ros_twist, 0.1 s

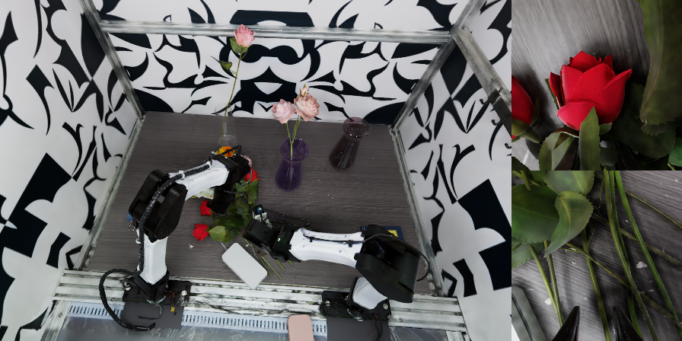R 180 -11 32, 40 21 -89, 41 -91 -3, 29. L 276 145 27, -11 17 -98, 93 -33 -16, 26. Camera -121 -2 928, 54 3 -84, 6 -100 1

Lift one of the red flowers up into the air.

right_twist: {linear: {x: 0.013, y: 0.011, z: -0.027}, angular: {x: -0.03, y: 0.02, z: -0.01}}
right_gripper: {position: 0.028}
left_twist: {linear: {x: -0.002, y: -0.004, z: 0.003}, angular: {x: 0.00, y: 0.00, z: 0.00}}
left_gripper: {position: 0.025}
